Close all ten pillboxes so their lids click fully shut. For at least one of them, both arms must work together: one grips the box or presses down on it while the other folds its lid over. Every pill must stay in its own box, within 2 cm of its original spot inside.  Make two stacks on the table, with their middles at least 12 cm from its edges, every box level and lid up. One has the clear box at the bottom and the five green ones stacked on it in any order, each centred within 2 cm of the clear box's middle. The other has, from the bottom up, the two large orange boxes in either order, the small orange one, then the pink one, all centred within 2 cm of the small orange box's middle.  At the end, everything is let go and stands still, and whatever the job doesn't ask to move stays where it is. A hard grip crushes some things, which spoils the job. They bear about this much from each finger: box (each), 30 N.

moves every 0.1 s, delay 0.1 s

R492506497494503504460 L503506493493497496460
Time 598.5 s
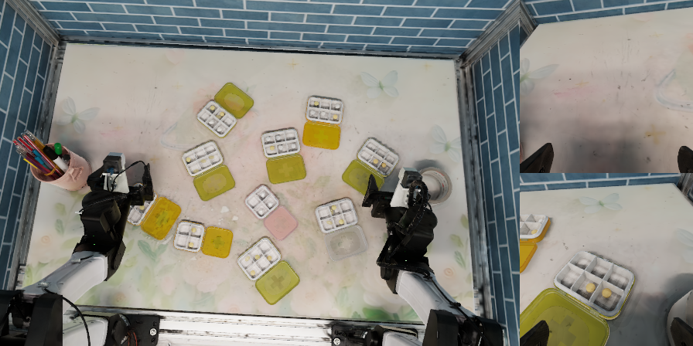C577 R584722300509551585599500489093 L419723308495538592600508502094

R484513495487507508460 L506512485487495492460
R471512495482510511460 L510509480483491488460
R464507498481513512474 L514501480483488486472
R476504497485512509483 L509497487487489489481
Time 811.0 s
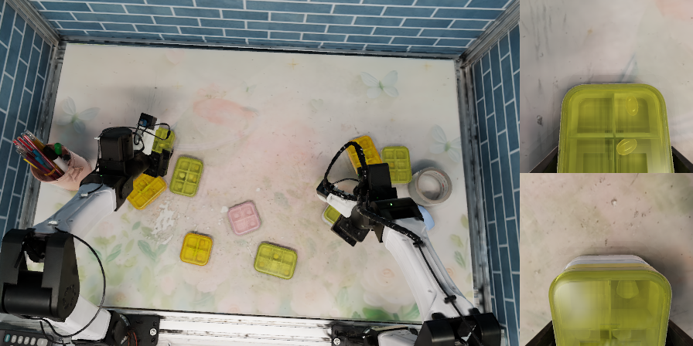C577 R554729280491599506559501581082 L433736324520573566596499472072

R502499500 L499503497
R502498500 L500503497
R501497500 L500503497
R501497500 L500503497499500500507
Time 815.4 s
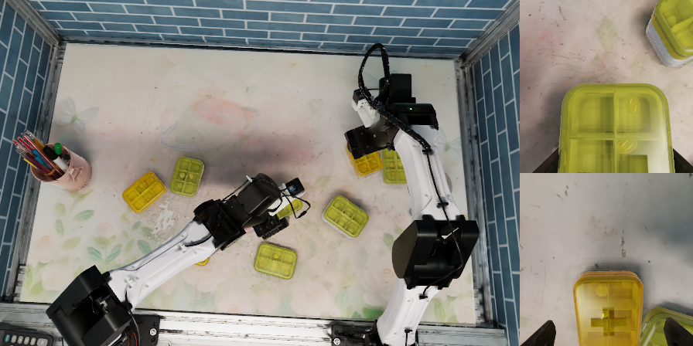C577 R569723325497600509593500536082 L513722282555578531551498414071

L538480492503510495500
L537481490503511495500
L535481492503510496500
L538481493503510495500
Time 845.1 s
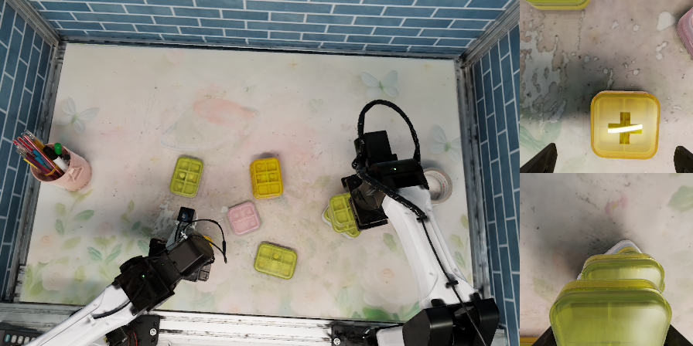C577 R556714277493599492524494403070 L458723256504592540599503484088

R493484491506501499500
R494484491505501499500
R496484493505500499500
R498484496506500499500
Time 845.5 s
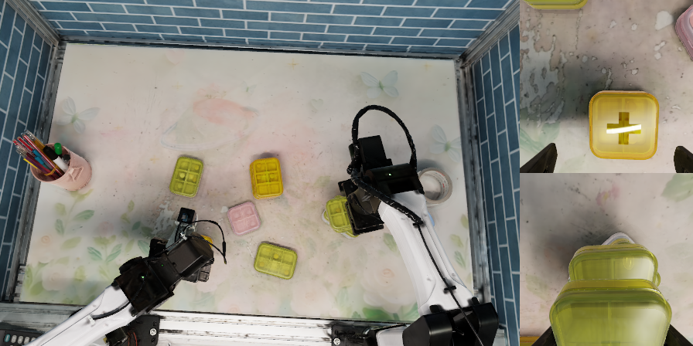C577 R555714275493599492523494403070 L458723256505592540599502483088

R499484496506500499500
R499483497506500499500
R499482497506499499500
R499483497506499499500
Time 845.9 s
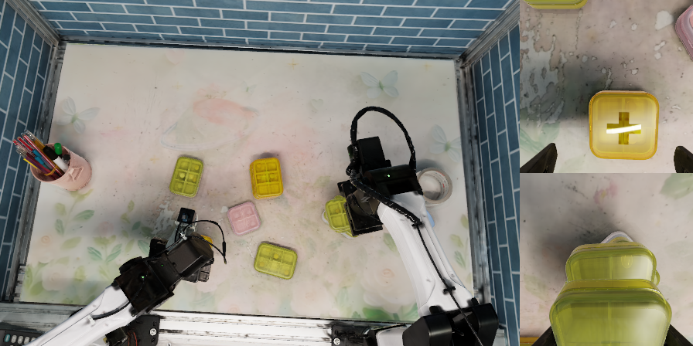C577 R554714275493599492522494403070 L458723256505592540599502483088

R500485497505499499500
R502490498503500498500
R503497498
R503501498
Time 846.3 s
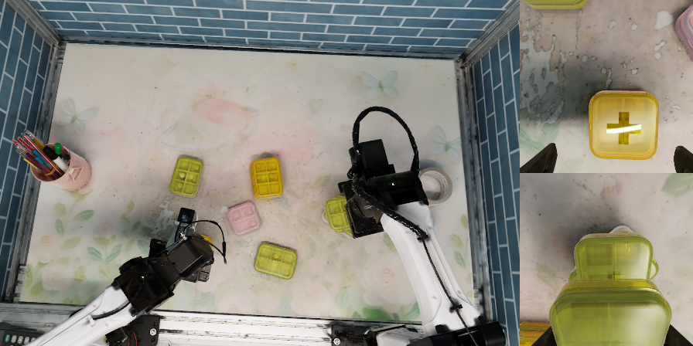C577 R554710275493600498523500403070 L458723256505592540599502483088

R502501499
hold
hold
hold
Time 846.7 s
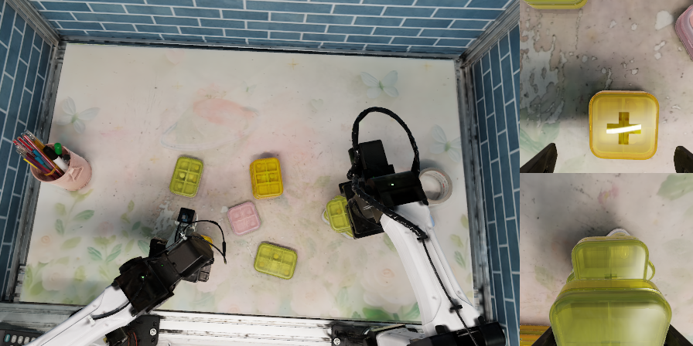C577 R554710274494600498523499403070 L458723256505592540599502483088

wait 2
R504508501 L504508500
R510515502 L509516500
R511520503 L510523501500501500500
R509520506 L511527502
R506517508 L508524504
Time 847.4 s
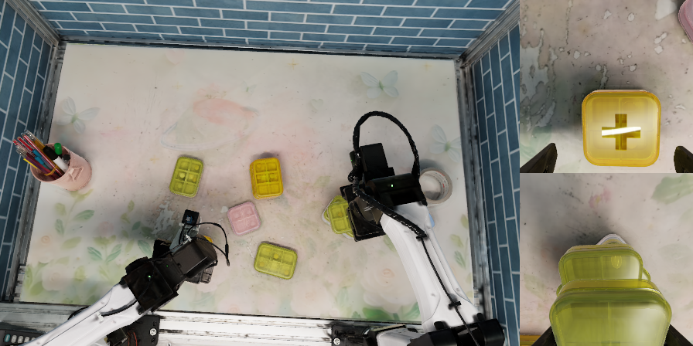C577 R556713273495600495522497402070 L459728255504592539598503481088

R503515508502498501500 L508521505
R503511508 L508517505502499497500
R503508507 L507514505
R503505506 L507509504501499498489
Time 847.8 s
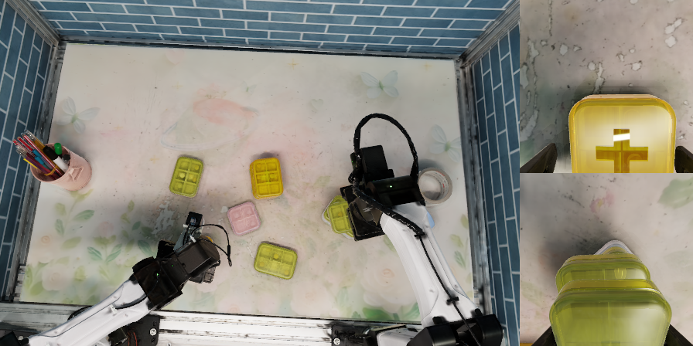C577 R556716273495600496523498403070 L459734255504592539598503481088

R502505504 L506505504501499498489
R502505504 L505503503501499499493
R502505504 L503502502
R502504503 L502503501
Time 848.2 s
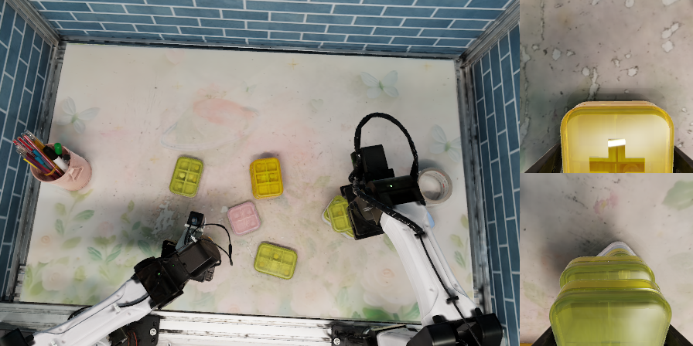C577 R557717274495600497523498403070 L460735256506592540598502481078

R501503502 L502503501
R501503501500499500519 L501503501500499500489
R500502501500500500519 L501502501500499500489
R500502501500500500511 L501500501500499500494
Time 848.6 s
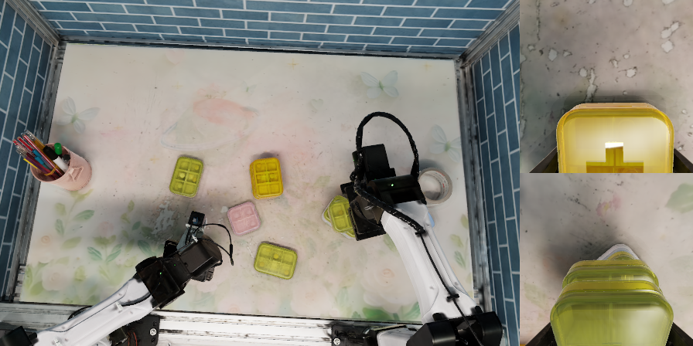C577 R557717275494600497524499403082 L461736256506592539598502481072

hold
R500498499
R500498499
R500498499 L500500501500499500506
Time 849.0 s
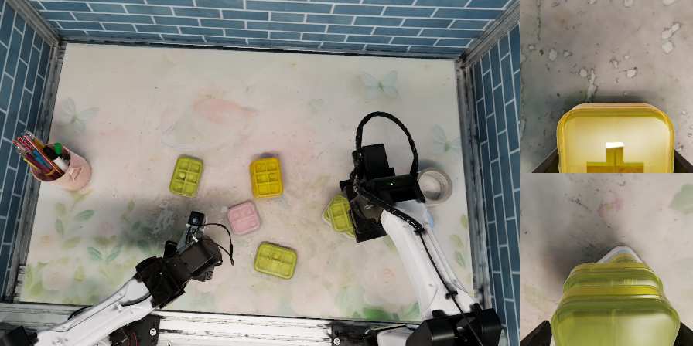C577 R557718275494600497524499403088 L461736256506592540598502481071

R500498499
R500493499
R500487499
R500479499 L494491496498500503500
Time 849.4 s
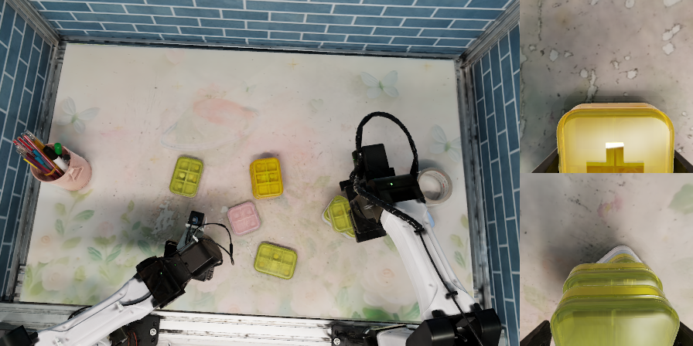C577 R557718275494600497524498403088 L461736256505592540598502482071

R499471501 L488482491496500506500
R500462494498500500500 L491469494496499505500
R502456485494500499500 L497458499499499502500
R501454490497500500500 L510456509501495499500
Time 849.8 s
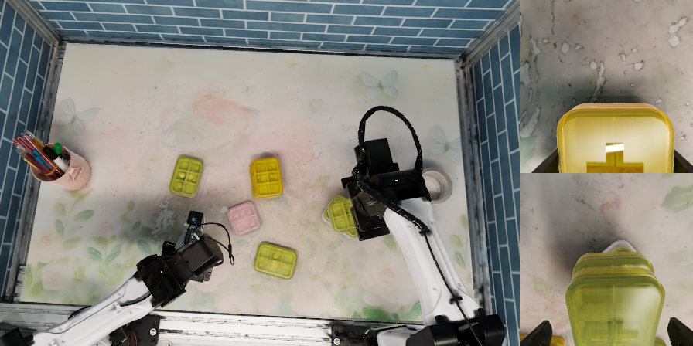C577 R557711275494600496524498403088 L460732255501593537598506483071

R500455498501500500500 L517460516502492498500
R500470500 L523470521501490499500
R500482498 L524481523500490502500
R500493495 L523486523500490503500
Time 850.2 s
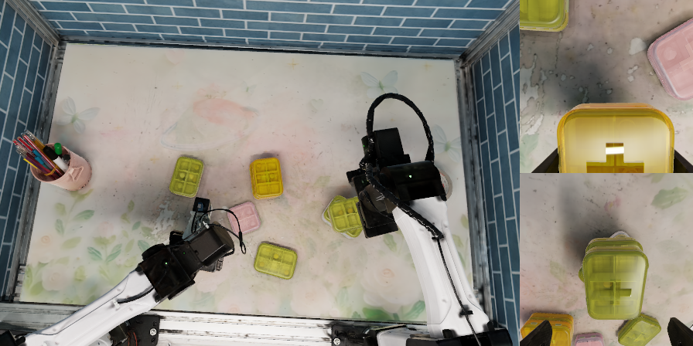C577 R557700276494600497524499403088 L468721262502592538599502489071

R500494496 L524488524500490503500
R500494498 L525487526501490502500
R500494499 L525487526501490503500
R500494500 L524489526501490503500
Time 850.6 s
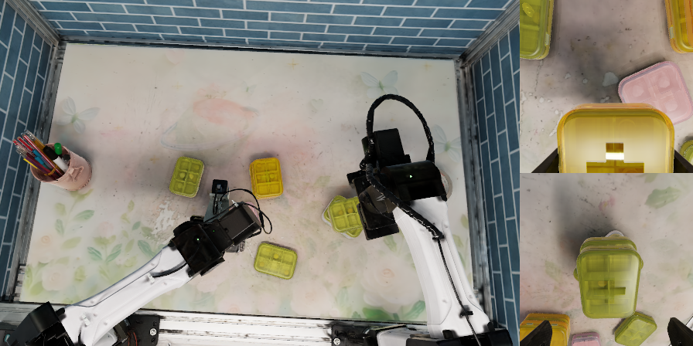C577 R557699275494600495524497403088 L481718272497593537600503500071

R500495501 L524491526500490504500
R500497500 L522492524500490504500
R500498500 L522493524500491505500
L519494522500491505500
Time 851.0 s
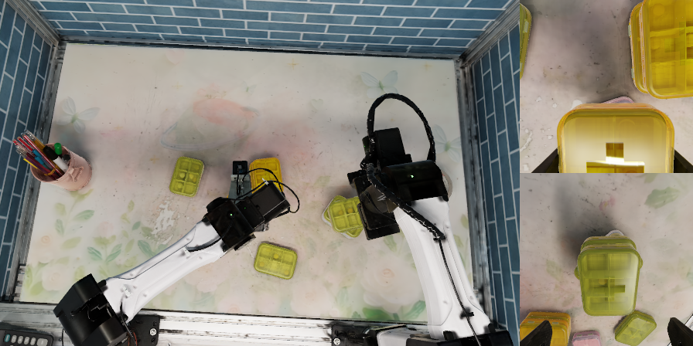C577 R557699275494600496524497403088 L491717280494593537600503508071

L517494520500492505500
L508495513500494505500
L504495510500496504500
L502494508501498503500
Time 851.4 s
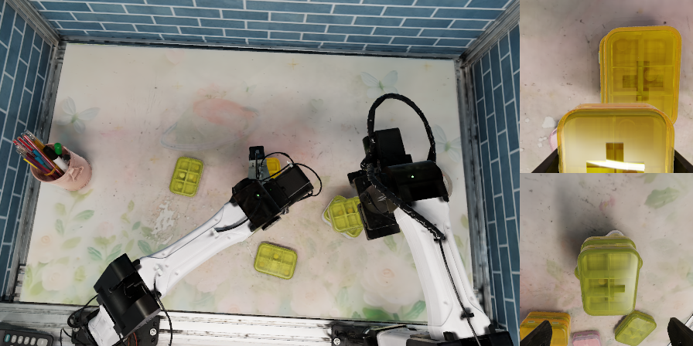C577 R557698275494600496524498403088 L500717287491593537599503515071

L504494509
L504494509502499501500
L502495507
L500495506
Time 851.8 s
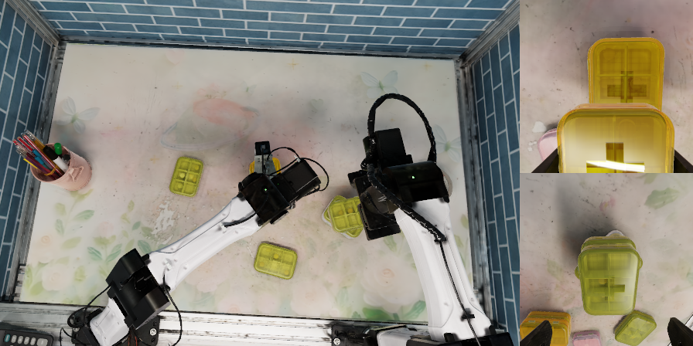C577 R557698275494600497524498403088 L504717290492592537599503516071

L501495507501499502500
L501495507502499502500
L500496506
L498496504
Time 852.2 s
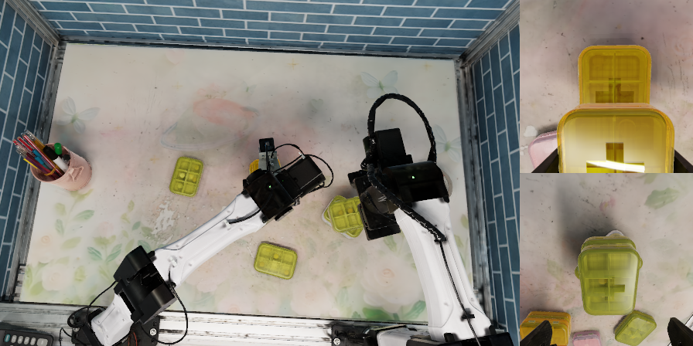C577 R557698275494600497524498403088 L506717292492592538599501517071

L496495503
L495495502
L494495501
L494495502
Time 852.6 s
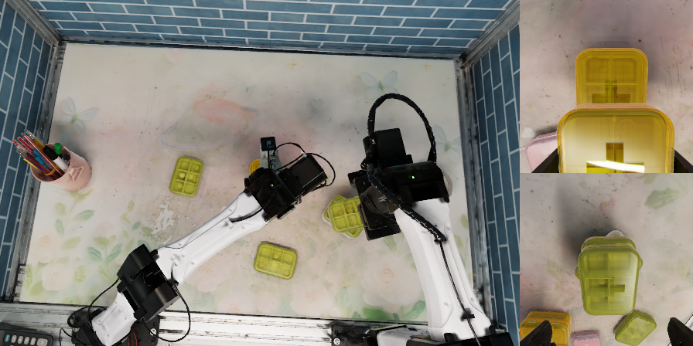C577 R557698275494600497524498403088 L507717292492592538599501517071

L494496502
L495496502
L497498501
L498499500
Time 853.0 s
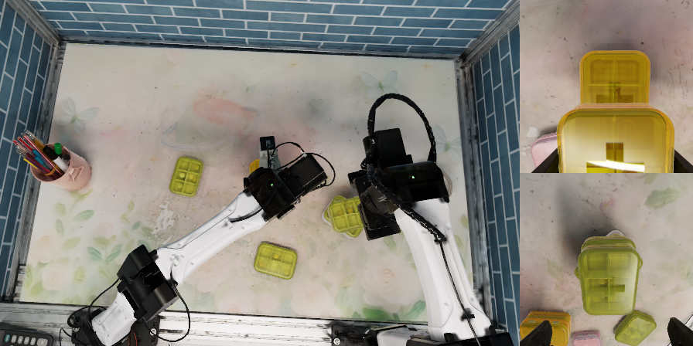C577 R557698275494600497524498403088 L506716293490592539598503517071

hold
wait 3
L500505508
L500510517
L501516521
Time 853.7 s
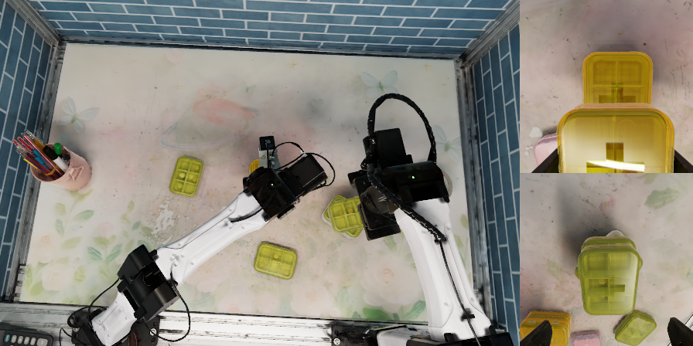C577 R557698275494600497524498403088 L506716293489592539598504517071

L499519525
L500517519
L503514513501502497500
L505510507501502497500
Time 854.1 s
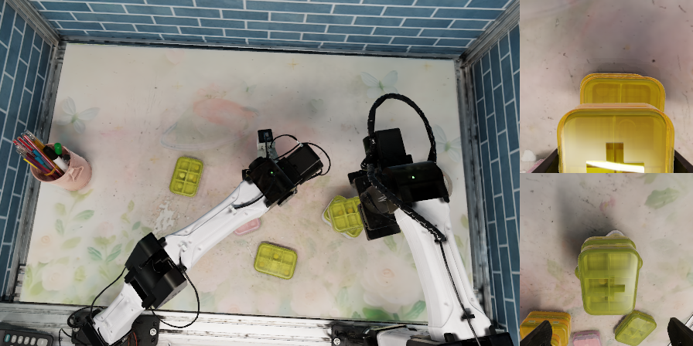C577 R557698275494600497524498403088 L504723300488592538598506519071

L505510504501502497500
L503507502
L502506501
L500504500
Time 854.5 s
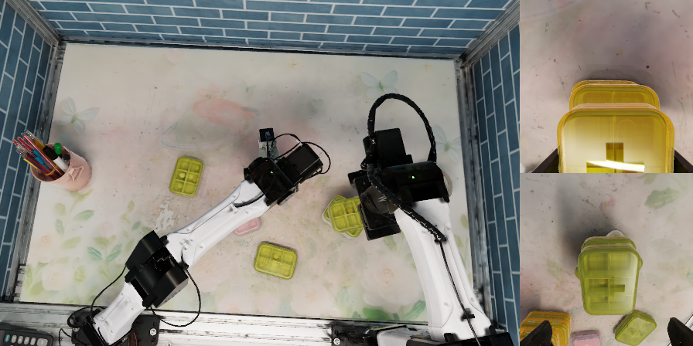C577 R557698275494600497524498403088 L506724300489591540598504518071

L500504500
L500504500499501499518
L500504499499501499518
L500502499499501499512
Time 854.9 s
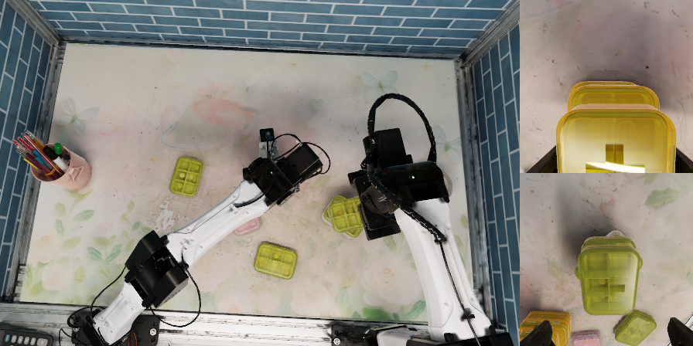C577 R557698275494600497524498403088 L505725300489591540598504517082

L501498500
L502495501
L501495500
L501495499
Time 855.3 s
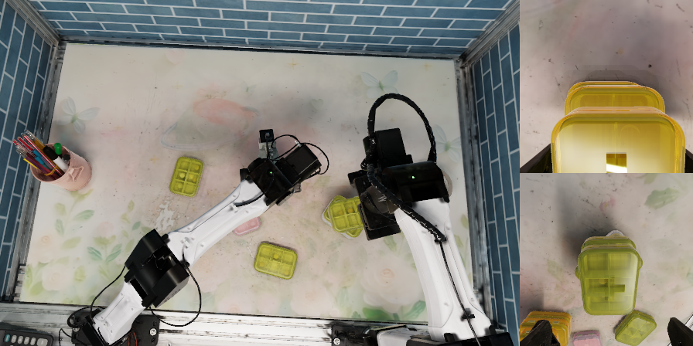C577 R557698275494600497524498403088 L505727300490592539599504517088

L500495500
L500490500
L500485500
L500476500
L500470500
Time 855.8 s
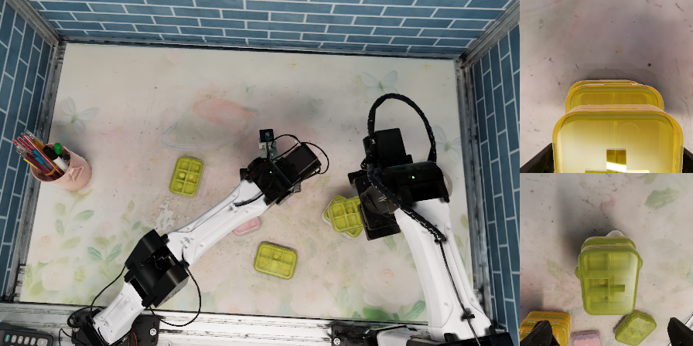C577 R557698275494600497524498403088 L506725300490592539599503517088

L499466500500502499500
L496466500500504500500
R500500500500477500500 L489466505504508497500
R500500500500453500500 L482464510508511494500
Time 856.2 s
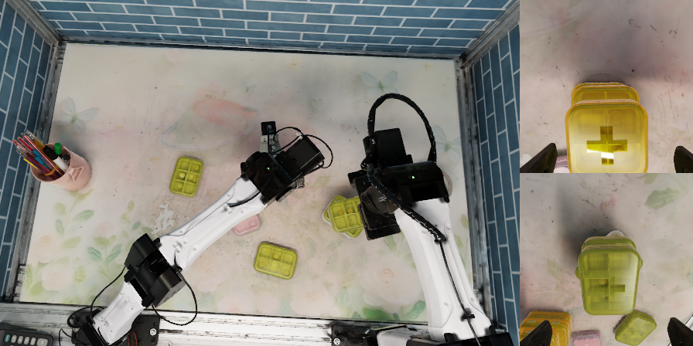C577 R557698275494600497525498403088 L507716302494591540599500514088

R500500500500441500500 L471468511510513493500
R500500500500439500500 L468469514513513492500
R500500500500440500500 L469475514514513492500
R500500500500456500500 L484483512512511494500
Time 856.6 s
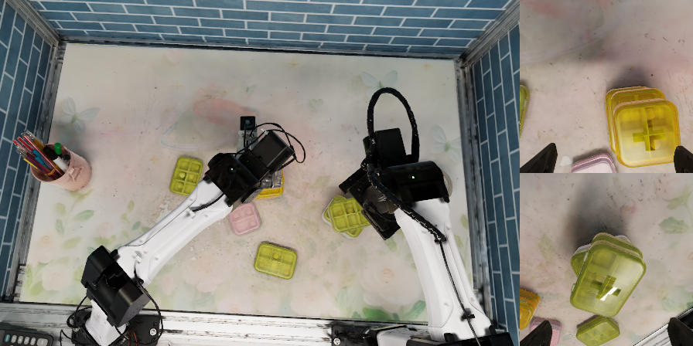C577 R559698276496600494572498431088 L492708303502589546600496504088

R490500501501468500500 L485487511512510495500
R481500501502478499500 L481490511512510495500
R472500502503482499500 L469492508512510496500
R463500502504482499500 L466491512514510496500
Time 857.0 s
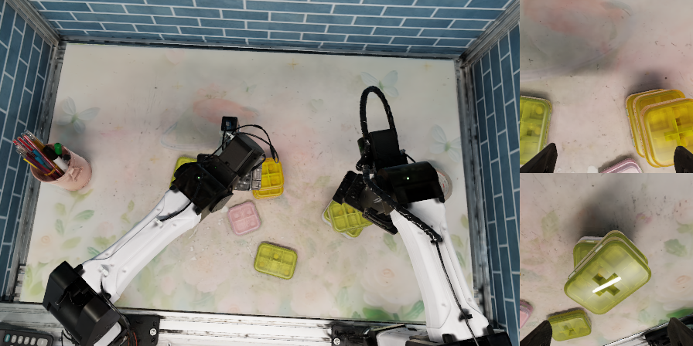C577 R556698277498600494587498450088 L484708303507586551600495496088

R458500503504482500500 L470491515517510496500
R455501503504482500500 L475494515518511496500
R467502503503487500500 L487495513515509496500
R467507502501487499500 L487500513515508497500
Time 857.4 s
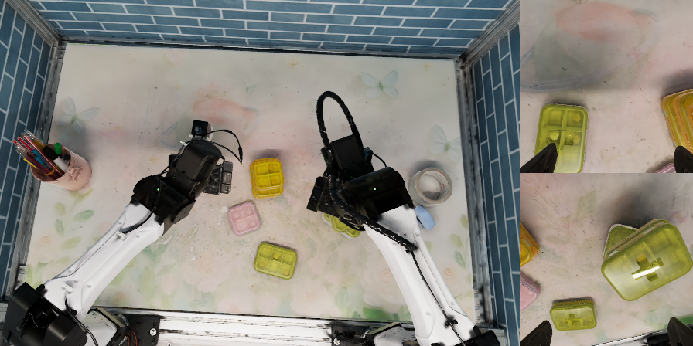C577 R543697277499600499594501467088 L469710305511580559599495489088

R465511502501486498500 L485505511515507498500
R457513501501484499500 L477513507514506499500
R463512501501486499500 L482507508513505499500
R465515502501486499500 L486506506510504499500
